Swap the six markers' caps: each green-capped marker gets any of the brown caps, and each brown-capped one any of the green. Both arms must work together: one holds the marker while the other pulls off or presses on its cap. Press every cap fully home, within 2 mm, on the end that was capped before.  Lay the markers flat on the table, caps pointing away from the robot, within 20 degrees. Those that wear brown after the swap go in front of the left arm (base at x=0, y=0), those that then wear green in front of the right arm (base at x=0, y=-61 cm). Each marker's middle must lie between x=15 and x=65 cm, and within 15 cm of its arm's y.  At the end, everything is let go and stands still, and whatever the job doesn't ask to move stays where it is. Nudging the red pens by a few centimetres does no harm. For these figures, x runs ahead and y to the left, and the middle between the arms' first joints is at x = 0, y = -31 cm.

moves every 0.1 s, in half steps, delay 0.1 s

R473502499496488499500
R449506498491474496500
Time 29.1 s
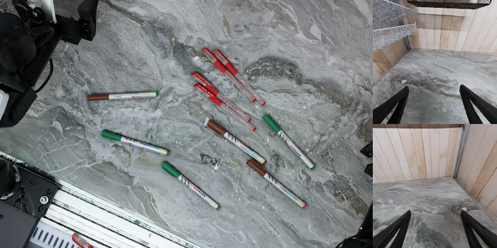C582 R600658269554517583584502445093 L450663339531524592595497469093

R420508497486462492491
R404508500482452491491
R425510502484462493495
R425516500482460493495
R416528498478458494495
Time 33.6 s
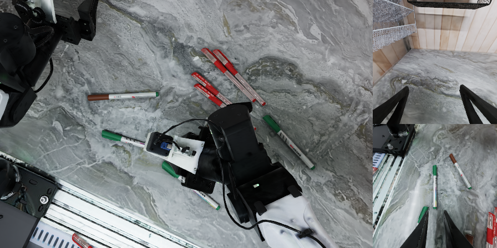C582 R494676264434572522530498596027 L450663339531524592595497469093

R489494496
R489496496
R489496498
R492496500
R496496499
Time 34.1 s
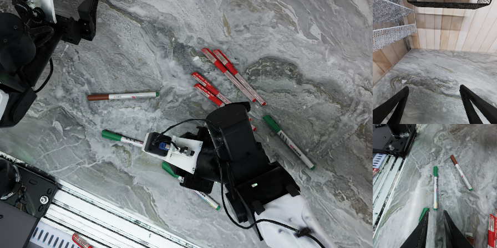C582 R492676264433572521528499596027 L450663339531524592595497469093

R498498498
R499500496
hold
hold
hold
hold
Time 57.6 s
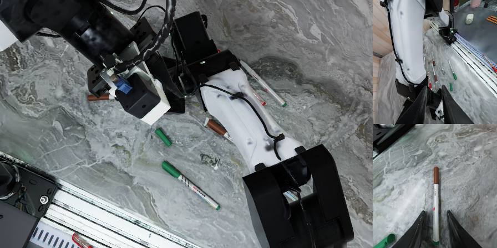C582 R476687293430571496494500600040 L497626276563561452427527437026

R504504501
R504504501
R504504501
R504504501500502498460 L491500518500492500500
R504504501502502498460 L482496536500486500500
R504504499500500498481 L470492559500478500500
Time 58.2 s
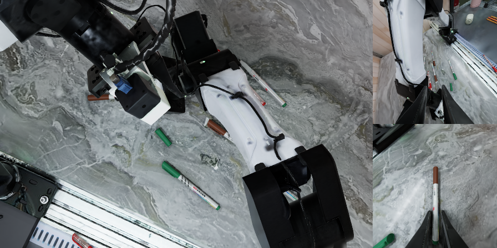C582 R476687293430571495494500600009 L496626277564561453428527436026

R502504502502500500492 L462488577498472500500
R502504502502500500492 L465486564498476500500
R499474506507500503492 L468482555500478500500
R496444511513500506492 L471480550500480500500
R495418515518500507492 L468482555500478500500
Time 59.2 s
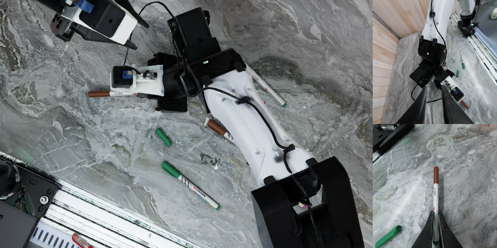C582 R478680294432573501495494600009 L486624298574561472447528420026

R503402493500516522492 L495494505
R518410476491524526492 L495492505
R525412471487530529492 L495494505
R530410474486532533492 L496494503
R528408478487534537492 L498494502
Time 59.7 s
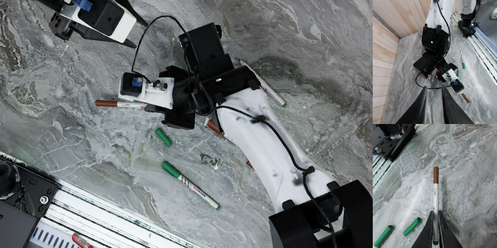C582 R485679284432573500511511599009 L486623299575561472448528419026

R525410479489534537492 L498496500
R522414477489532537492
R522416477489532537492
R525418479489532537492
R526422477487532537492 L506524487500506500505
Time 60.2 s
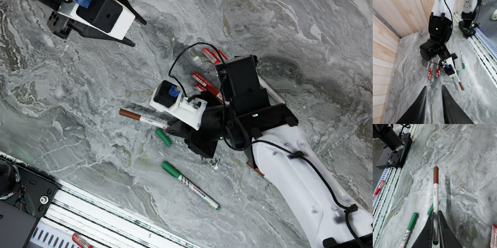C582 R495678273427568504534531589009 L486623299575561473449527419026

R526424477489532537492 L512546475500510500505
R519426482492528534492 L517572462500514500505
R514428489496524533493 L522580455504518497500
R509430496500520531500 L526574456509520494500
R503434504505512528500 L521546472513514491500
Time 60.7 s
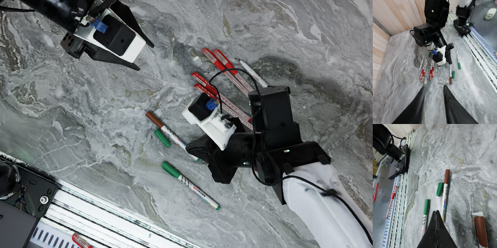C582 R503678265424564508549549572000 L487637292570561464442520421032

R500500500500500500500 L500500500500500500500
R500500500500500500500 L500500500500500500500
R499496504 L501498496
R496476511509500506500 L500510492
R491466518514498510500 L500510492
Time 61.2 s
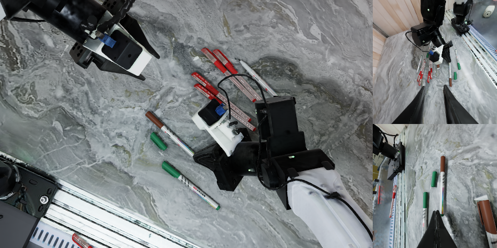C582 R506682262426567506553553566000 L488638292570561464441521422032

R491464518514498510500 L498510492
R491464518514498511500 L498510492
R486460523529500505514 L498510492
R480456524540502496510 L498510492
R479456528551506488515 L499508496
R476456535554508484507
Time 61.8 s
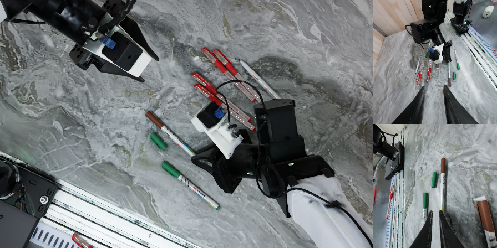C582 R504680262428569512555544571013 L488639291570561463441519421032

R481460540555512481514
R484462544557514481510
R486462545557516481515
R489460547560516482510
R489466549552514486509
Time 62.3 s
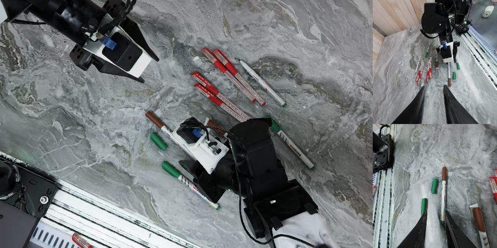C582 R501679263440573533562515577036 L488639291570561463441520421032

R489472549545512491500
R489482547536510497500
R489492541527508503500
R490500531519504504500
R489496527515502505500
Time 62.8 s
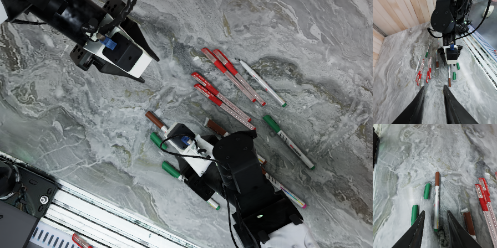C582 R501682267447572546566500575040 L488639291570561463441520422032

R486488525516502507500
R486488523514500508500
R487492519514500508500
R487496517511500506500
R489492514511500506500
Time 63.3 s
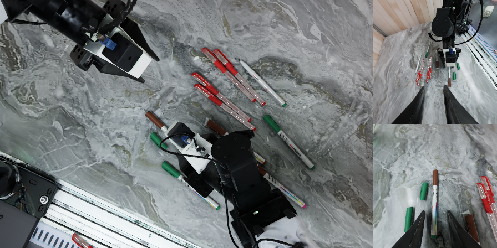C582 R501685268448571547566499575040 L488639291570561463441520422032

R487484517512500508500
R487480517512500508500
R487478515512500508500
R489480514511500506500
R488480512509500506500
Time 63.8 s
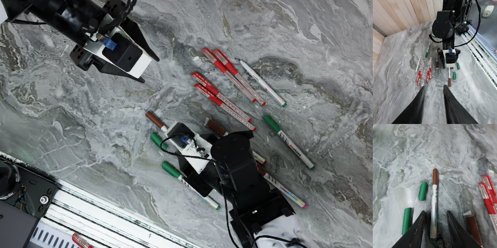C582 R500685268447570548566499575040 L488639291570561463441520422032

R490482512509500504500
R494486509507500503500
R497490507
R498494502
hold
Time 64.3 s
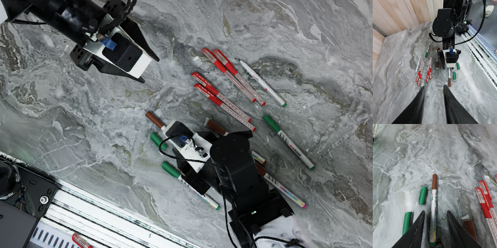C582 R499684270446567550566497575040 L488639291570561463441520422032

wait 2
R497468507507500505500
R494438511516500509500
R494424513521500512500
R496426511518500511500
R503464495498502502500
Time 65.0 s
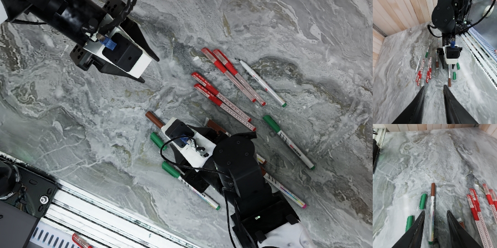C582 R498674272443559557567493574040 L488639291570561463441520422032

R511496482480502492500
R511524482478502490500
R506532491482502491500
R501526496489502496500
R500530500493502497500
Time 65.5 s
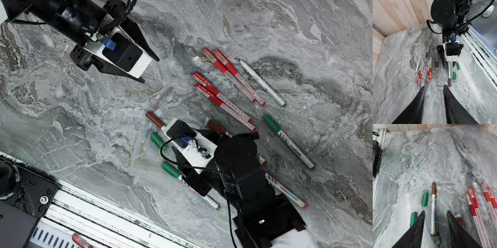C582 R499675270445565553567497574040 L488639291570561463441520422032

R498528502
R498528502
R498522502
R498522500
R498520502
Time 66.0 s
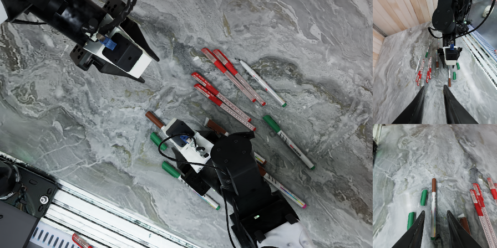C582 R499679270446566552568497574040 L488639291570561463441520422032

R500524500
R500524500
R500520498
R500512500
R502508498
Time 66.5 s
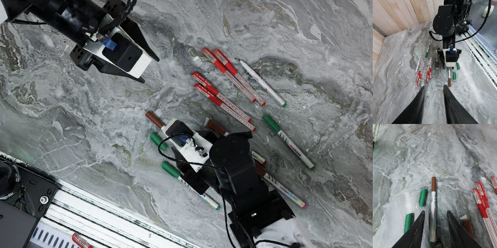C582 R499682270446566552568497574040 L488639291570561463441520422032

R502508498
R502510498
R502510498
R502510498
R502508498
